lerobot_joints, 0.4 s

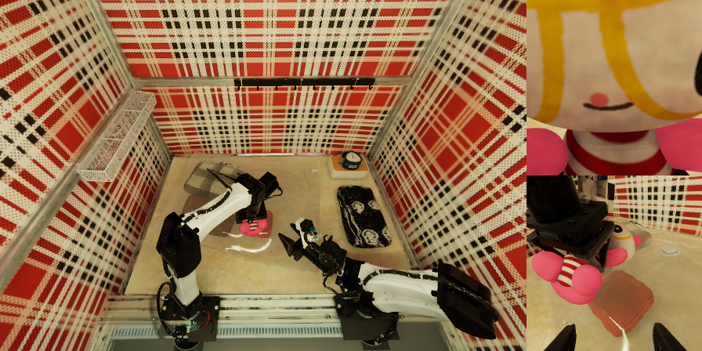R joints 61 61 14 38 17 10, 210 -37 175, 72 67 -17, 66 -74 -12, 57. L joints -42 103 92 -76 -11 -55, 279 102 150, 15 11 -98, 23 -97 -7, 64. Camera -119 54 892, 63 -1 -77, -1 -100 0
{"right_j1.pos": 60.7, "right_j2.pos": 61.4, "right_j3.pos": 14.2, "right_j4.pos": 37.6, "right_j5.pos": 16.5, "right_j6.pos": 9.7, "right_grip.pos": 62, "left_j1.pos": -42.3, "left_j2.pos": 103.5, "left_j3.pos": 92.1, "left_j4.pos": -76.0, "left_j5.pos": -11.2, "left_j6.pos": -54.7, "left_grip.pos": 70}

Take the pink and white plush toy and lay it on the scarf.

{"right_j1.pos": 61.2, "right_j2.pos": 65.1, "right_j3.pos": 13.6, "right_j4.pos": 44.1, "right_j5.pos": 16.3, "right_j6.pos": 6.7, "right_grip.pos": 63, "left_j1.pos": -44.4, "left_j2.pos": 107.0, "left_j3.pos": 97.8, "left_j4.pos": -77.4, "left_j5.pos": -12.3, "left_j6.pos": -55.6, "left_grip.pos": 25}
